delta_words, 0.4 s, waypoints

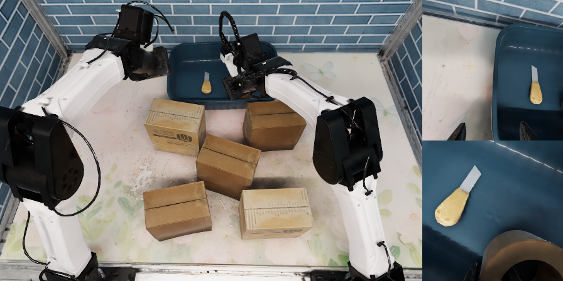R 52 661 551, -29 81 51, 88 2 48, 23. L -163 562 544, 10 78 61, 98 -18 7, 49. Camera 715, -2 88 48, 100 2 0

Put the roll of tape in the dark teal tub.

R up 1 away 2 tipaway 1 close 23 L right 0 open 1
